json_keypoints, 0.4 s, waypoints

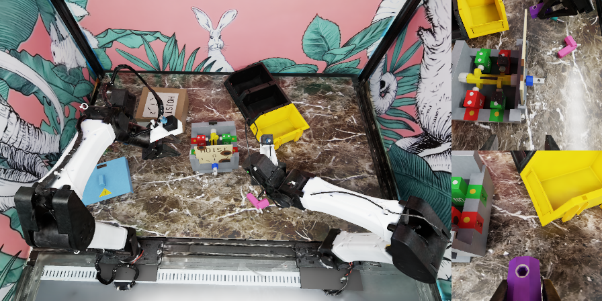R 258 -104 119, 71 6 -70, 9 -100 1, 25. L 271 163 196, 7 -76 -65, -99 -11 2, 39. Camera -97 6 875, 47 1 -88, 2 -100 0
{"right": {"points": [173.1, -111.7, 203.7, 256.1, -81.9, 119.2, 260.3, -126.9, 119.6]}, "left": {"points": [262.5, 253.8, 274.1, 241.7, 159.9, 196.5, 300.4, 166.3, 195.5]}}

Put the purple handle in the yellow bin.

{"right": {"points": [230.0, -140.7, 229.5, 297.6, -121.0, 131.8, 301.0, -140.7, 132.2]}, "left": {"points": [268.1, 219.9, 261.9, 249.4, 114.7, 200.7, 305.0, 119.2, 201.3]}}
